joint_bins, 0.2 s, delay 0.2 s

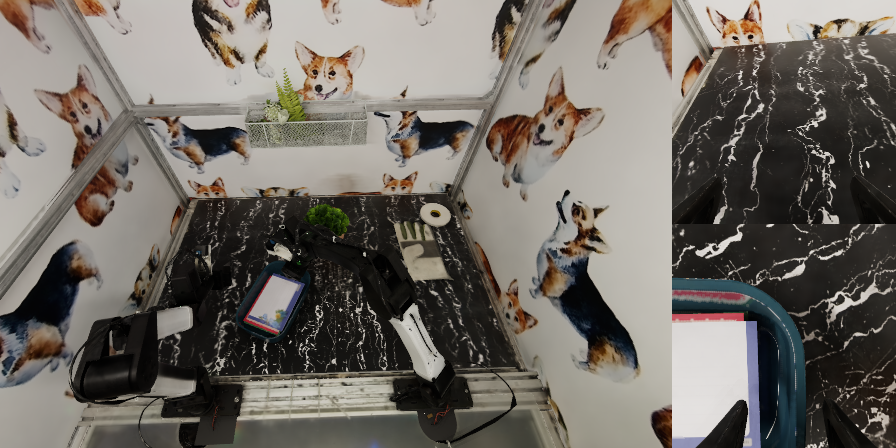R joints 43 130 109 -46 -9 -20, 364 85 61, 15 38 -91, 92 -40 -1, 56. L joints 7 82 21 35 4 7, 371 344 85, 89 5 -45, 2 -100 -8, 93. Camera -128 -49 884, 64 -1 -77, -3 -100 -1

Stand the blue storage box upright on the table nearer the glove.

128 128 128 128 128 128 153 128 128 128 128 128 128 255
